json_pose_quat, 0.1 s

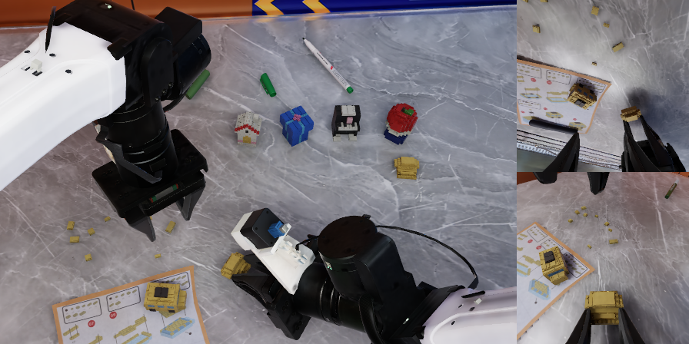R 269 14 44, 43 75 -51, 86 -51 -2, 26. L 298 106 122, -16 -10 -98, 57 -82 -1, 42. Camera -13 17 703, 54 -2 -84, -1 -100 2
{"right": {"position": [0.269, 0.014, 0.044], "rotation": [0.254, -0.758, -0.424, -0.426], "gripper": 0.026}, "left": {"position": [0.298, 0.106, 0.122], "rotation": [0.023, 0.949, 0.300, -0.094], "gripper": 0.042}}

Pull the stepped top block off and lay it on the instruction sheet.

{"right": {"position": [0.250, 0.017, 0.083], "rotation": [0.236, -0.758, -0.368, -0.484], "gripper": 0.000}, "left": {"position": [0.288, 0.078, 0.122], "rotation": [0.031, 0.922, 0.373, -0.103], "gripper": 0.043}}
